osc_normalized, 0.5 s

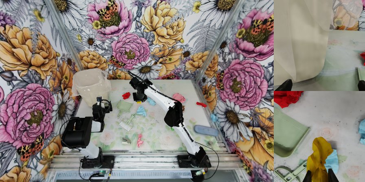R 410 44 124, 24 11 -96, 20 -98 -6, 23. L 395 319 113, 96 6 -27, 6 -100 2, 94. Camera -128 56 880, 64 0 -77, 0 -100 -1

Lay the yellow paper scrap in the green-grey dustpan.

[0.022, 0.272, -0.055, 0.072, -0.167, 0.528, 1.00, 0.000, 0.000, 0.000, 0.000, 0.000, 0.000, -1.00]
